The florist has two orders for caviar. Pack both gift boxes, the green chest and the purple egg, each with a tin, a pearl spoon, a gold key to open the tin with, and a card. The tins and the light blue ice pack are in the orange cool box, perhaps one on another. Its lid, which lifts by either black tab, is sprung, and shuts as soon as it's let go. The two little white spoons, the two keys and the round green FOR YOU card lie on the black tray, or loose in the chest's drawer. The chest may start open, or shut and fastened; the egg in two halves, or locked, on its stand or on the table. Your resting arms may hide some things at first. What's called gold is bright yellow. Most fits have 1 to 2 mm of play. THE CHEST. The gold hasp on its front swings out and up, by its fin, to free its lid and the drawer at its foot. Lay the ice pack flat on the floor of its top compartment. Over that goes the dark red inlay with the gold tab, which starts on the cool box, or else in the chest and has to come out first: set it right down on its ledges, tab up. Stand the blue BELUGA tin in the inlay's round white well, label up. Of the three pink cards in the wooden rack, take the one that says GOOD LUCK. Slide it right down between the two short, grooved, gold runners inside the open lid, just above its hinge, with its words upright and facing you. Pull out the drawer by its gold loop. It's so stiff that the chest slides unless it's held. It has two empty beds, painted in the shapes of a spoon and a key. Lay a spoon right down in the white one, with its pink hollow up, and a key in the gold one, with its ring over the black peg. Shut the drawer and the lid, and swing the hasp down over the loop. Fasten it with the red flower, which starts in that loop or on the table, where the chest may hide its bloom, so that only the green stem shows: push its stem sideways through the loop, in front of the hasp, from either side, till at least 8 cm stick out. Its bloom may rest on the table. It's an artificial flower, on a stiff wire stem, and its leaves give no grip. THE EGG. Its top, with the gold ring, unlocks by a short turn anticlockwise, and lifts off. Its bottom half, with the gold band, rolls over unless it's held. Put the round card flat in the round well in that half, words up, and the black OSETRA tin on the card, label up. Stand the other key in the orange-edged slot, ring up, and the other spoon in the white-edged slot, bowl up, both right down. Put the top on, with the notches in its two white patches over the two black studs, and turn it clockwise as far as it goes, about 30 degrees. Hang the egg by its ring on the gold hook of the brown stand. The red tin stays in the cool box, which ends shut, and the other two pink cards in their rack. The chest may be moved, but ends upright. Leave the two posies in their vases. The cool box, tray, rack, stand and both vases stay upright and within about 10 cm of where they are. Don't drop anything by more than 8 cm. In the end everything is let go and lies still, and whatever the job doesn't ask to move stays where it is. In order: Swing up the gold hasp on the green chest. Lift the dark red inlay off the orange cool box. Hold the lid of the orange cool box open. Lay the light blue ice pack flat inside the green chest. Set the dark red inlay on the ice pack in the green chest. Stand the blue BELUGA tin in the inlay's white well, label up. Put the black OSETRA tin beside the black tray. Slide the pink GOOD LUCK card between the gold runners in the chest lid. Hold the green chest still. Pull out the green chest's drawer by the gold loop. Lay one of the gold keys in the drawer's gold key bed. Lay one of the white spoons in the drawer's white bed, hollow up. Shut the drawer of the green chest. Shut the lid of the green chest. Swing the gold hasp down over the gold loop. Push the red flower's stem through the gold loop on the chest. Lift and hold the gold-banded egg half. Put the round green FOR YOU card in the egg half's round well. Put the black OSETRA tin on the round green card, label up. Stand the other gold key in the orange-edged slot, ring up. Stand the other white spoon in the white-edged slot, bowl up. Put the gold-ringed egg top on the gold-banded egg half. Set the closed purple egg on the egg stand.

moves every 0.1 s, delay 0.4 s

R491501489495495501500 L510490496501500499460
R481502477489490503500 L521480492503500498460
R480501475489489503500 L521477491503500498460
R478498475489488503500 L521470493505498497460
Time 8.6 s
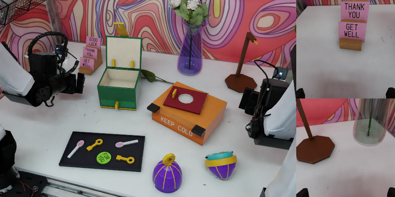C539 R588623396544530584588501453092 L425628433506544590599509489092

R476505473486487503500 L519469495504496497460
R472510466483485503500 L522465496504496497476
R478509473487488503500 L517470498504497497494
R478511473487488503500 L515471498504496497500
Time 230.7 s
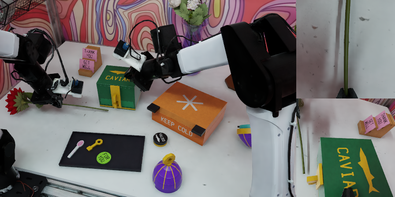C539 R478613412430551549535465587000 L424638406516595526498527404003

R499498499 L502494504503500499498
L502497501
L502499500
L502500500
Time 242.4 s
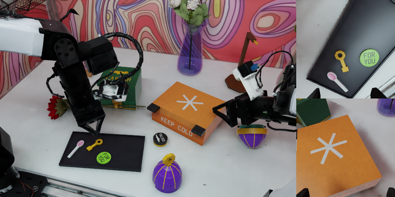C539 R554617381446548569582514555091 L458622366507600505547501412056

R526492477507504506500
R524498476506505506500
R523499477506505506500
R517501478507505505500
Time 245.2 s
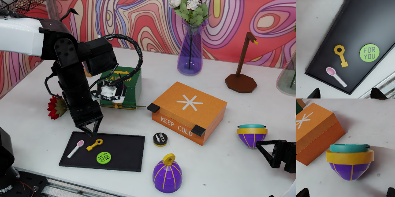C539 R576629357457539581588539528091 L456622365504600503548501412056

hold
R498501512499506493500
R495501524498511486500
R497502522498510488500
R507501524498513489500
R513504523497515490500
R505509522497511492500
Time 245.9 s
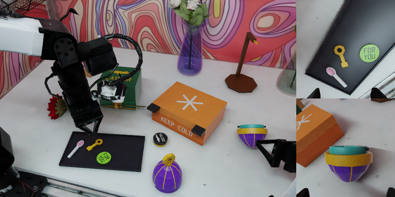C539 R571629359460541582591532528091 L456622365504600504548501412056

R505508521499509494500
R510507519499508496500
R509508516499507497500
R508506514500506497500
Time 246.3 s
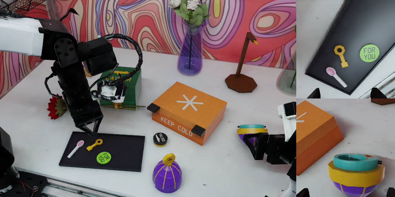C539 R569630364468545583594526522091 L456622365504600504548501412056

R507505511500505497500
R505506510500504497500
R504506511500504497500
R504506508500504498500
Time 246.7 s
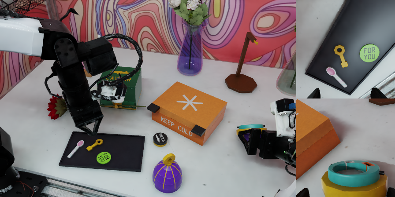C539 R570631368471546584595525519091 L456622365504600504548501412056

R504506507500504498500
R504505507500503498500
R503505506499503498500
R504504505499503498500
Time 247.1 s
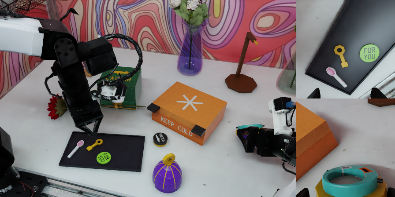C539 R569632370472546584595525518091 L456622365504600504548501412056

R505503504500503498500
R505503504500503497500
R505503504500503498500
R505503503499503498500
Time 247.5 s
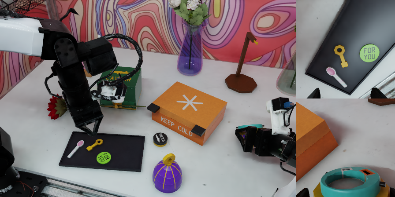C539 R569633371472546584595525518091 L456622365504600504548501412056

R504503502499502498500
R502502501
R501501501
hold
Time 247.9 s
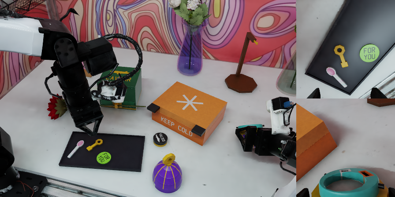C539 R570633372473546585596524517091 L456622365504600504548501412056

hold
hold
R499500500500500501460
R499500500500500501460
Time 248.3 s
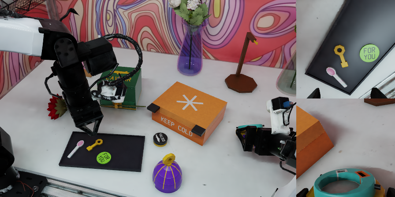C539 R570634372475547585596522516091 L456622365504600504548501412056

R500500500500500500460
R500500500500500500460
R500500500500500500460
hold
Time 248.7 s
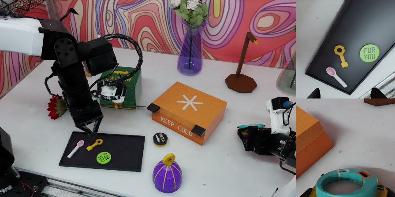C539 R570634372475547585596523516080 L456622365504600504548501412056

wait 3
R500493499 L503507490501501498500
R499487499 L505512483502502496500
R499482499499500501490 L504516478502502496500
R500479501 L501517480501501497500
R502479503 L501515486
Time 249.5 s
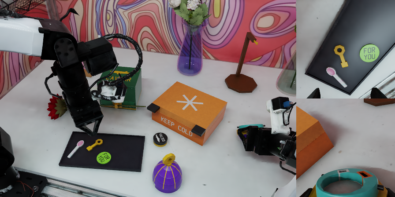C539 R570634372475547585596523516080 L457622365505600504547501412056

R502480504 L501514489501499498500
R502482504502499499490 L500512491
R502482504503499498490 L499512491
R503482505504499498490 L498511492500499500500
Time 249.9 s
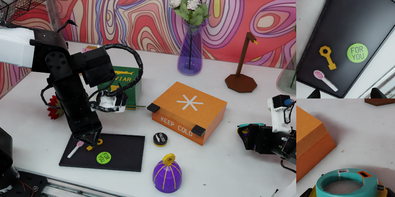C539 R570630371475549584596525515080 L458626358510599506542501409056

R503480506504500498490 L498511492
R504479507504500498490 L497511492500499500500
R504480507504499497490 L497510494
R504483507504499498490 L496509497
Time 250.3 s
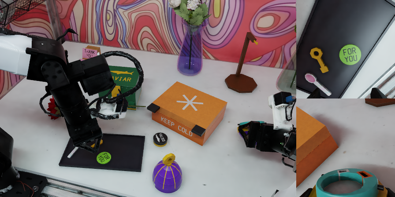C539 R569629370474549583596526514080 L459627356512599506541501409056

R503485506504499498490 L496507499
R503486505504499498490 L496507499
R503486506504499498490 L495507499
R503485506504499498490 L495507499
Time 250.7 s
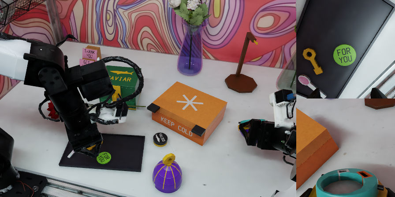C539 R570627371475549583596525514080 L460628354513599506540500409056

R503486505504499498490 L495506499
R501490503504499498490 L498503499
R500496501
hold
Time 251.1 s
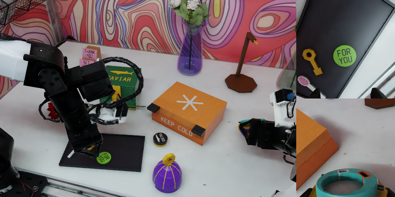C539 R570627371475549583596525514080 L459629354513599507541501409056

hold
hold
hold
hold
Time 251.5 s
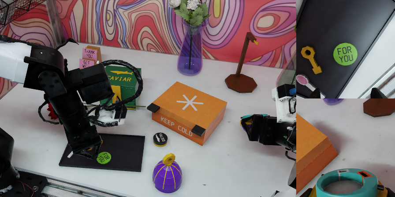C539 R571624372476547585596523515080 L459630354512599507542501409056

hold
hold
R499502499
R499502499
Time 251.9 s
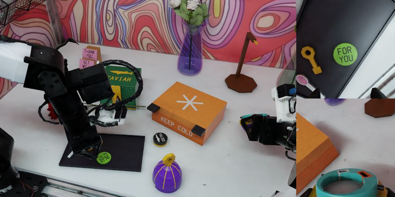C539 R570624372475547585596523516080 L459630354512599507542501409056

R499503499
R499503499 L508508504500500499500
R500503499 L515515508
R500502499 L518518510
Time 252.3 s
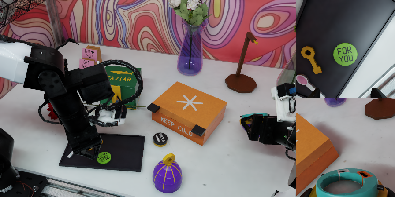C539 R570623372475546585596522516080 L459630354512599507542501409056

R500502499 L515518508
L511516507
L507514505
L506513504
L506510504
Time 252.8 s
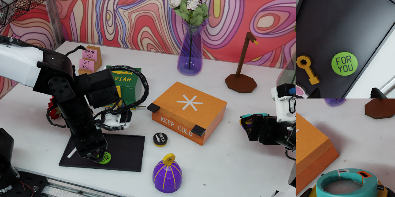C539 R570624372475546585596522516080 L462635355511599506542501409056

L505508504
L504508504
L503509503
L502508503
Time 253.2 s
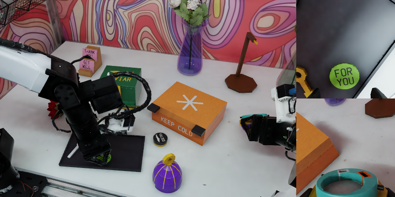C539 R570624372475546585596523516080 L463639355512599507542501409056

L501507503
L501507503
L500506502
L500505502
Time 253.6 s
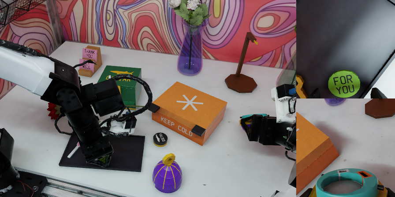C539 R570624372475546585596523516080 L464641356513599507542501409056

L500504502
L500503502
L500504502
L500504502
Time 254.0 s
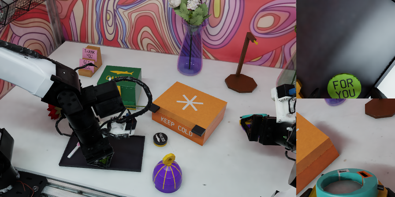C539 R570624372475546585596523516080 L464642356513599507542501409056

L500503502
L500504502
L500504502500500501495
L500504502500500501495
L500504502500500501490
L499503503500500501490
L498503504501500502490
L497503504501500502490
L497503504502500502490
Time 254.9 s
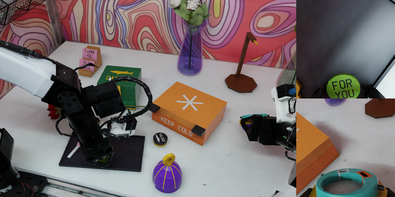C539 R570624372475546585596523516080 L465642355514599506542500409049

L496502504502499502490
L496502504502499502490
L496503502501500502490
L496503501500500502490
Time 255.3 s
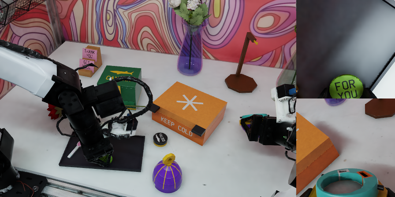C539 R570624372475546585596523516080 L465642355515599505541499409036

L496503500499500502490
L496503499499500502490
L495503499499500502491
L495504498499500503493
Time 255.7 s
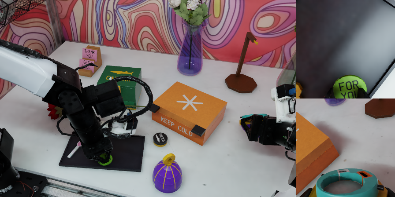C539 R570624372475546585596523516080 L465642356515599508542501409019

L495504498499500503495
L495503498499500503495
L495503498
L495503497
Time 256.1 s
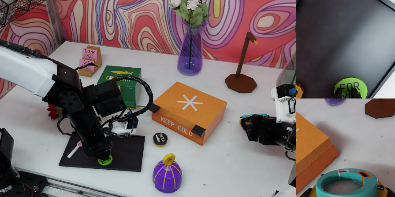C539 R570624372475546585596523516080 L466642357515599508542501409006

L495503497
L495503497
L495503497
L495503497
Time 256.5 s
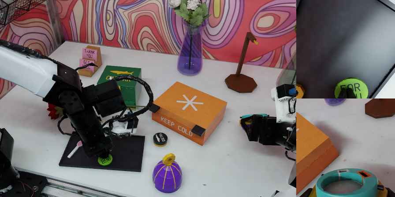C539 R570624372475547585596523516080 L466642357515598509542502409000

L495503497
L495503497
L495503497
L495503497
L495503497
L495503497
L489490494498500503540
L483477490498500503540
L478465488498500503540
L481454487499501500518
L490462491499500498510
L494476493
L495489495
L498491496
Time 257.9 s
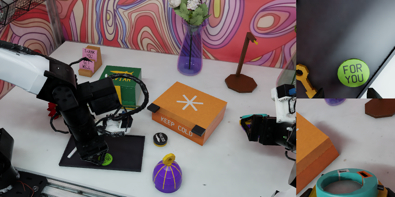C539 R570624372475547585596523516080 L460634355512599508542502409055

L502491497
L504491497
L505492498500500497500
L504495498
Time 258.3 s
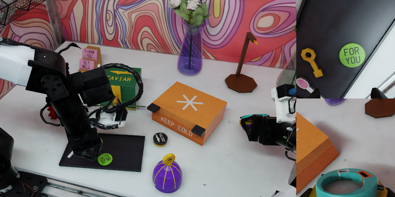C539 R570624372475547585596523516080 L458632354510599507541502409056

L502498499
hold
hold
hold
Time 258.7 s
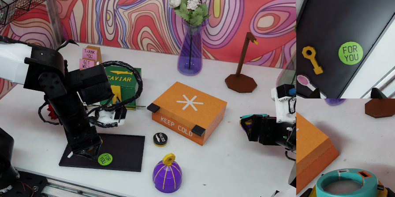C539 R570624372475547585596523516080 L459630354512599508542502409056

L510508502
L519515503500500499500
L522518503
L519520504
L514518504501500497500
L509517504
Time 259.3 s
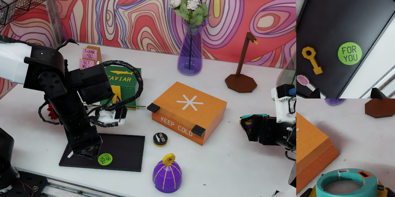C539 R570624372475547585596523516080 L460631354511599507542502409056

L503519502
L500519501
L499518501
L499517501
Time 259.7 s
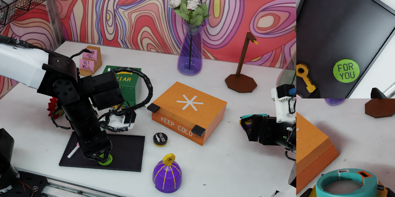C539 R570624372475547585596523516080 L465636355514599508542501409056

L498517501
L497515501
L496515500
L495515500
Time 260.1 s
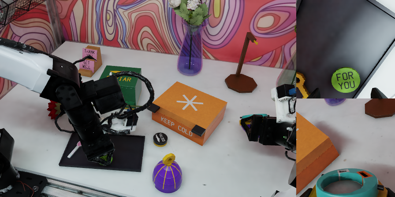C539 R570624372475547585596523516080 L466638355514599508542501409056

L495514499499500503500
L494513500499500503500
L495511500
L495510500
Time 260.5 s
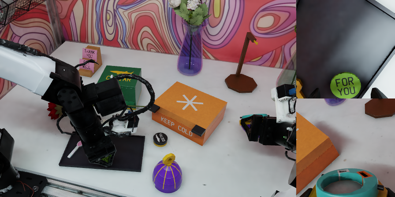C539 R570624372475547585596523516080 L466640355515599508542501409056

L495510499
L495510499
L495508499
L497505499
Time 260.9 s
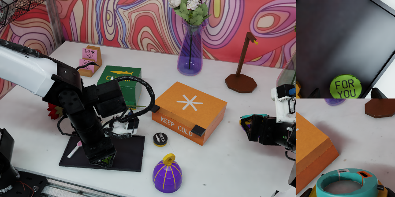C539 R570624372475547585596523516080 L466641355515599508542501409056

L496504500
L496504500
L496503501500500502495
L496503501500500502495
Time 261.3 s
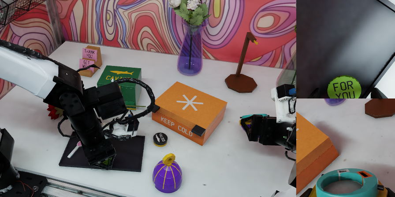C539 R570624372475547585596523516080 L466642355514599507542500409056

L496503501501500502490
L495503502501500503490
L494503504502500503490
L494503505503500503490
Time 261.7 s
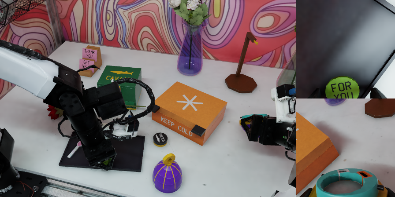C539 R570624372475547585596523516080 L466643354515599505541499409052

L494503505503499503490
L493504504502498503490
L493502502501498503490
L493502501500499503490
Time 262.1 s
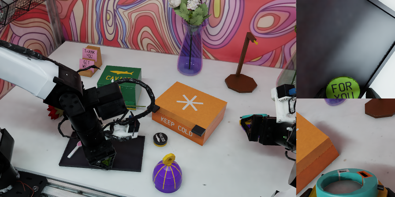C539 R570624372475547585596523516080 L467642354516599504540498408042

L493502500499499503490
L494503499499499503490
L494503498498499503490
L493503496498500503490
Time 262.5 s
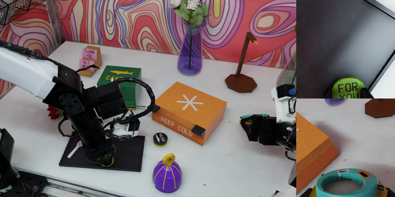C539 R570624372475547585596523516080 L467642355516598508541501409027

L494502495497500503491
L493502496497500503492
L493502496498500503494
L493502496498500503495
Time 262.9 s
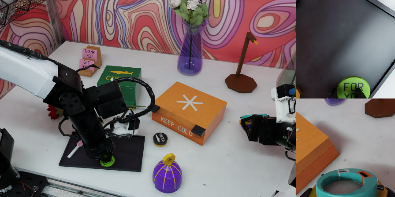C539 R570624372475547585596523516080 L467642356516598509541502409015

L493502496498500503500
L493502496497500503500
L493502496497500503500
L493502496497500503500
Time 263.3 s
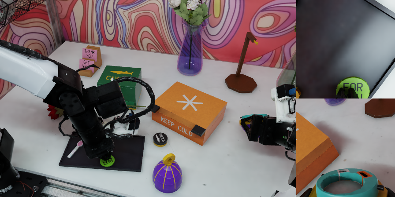C539 R570624372475547585596523516080 L467642356516598509541502409000

L493502496498500503500
L493502496498500503500
L493502496498500503500
L494502496498500503500
L494502496498500503500
L494502496498500503500
L494502496498500503500
L494502496498500503500
L493498496498499503540
L493494495498497504540
L494492494498490503539
L498490494499483501517
L502487494500478499509
L507485496502475497500
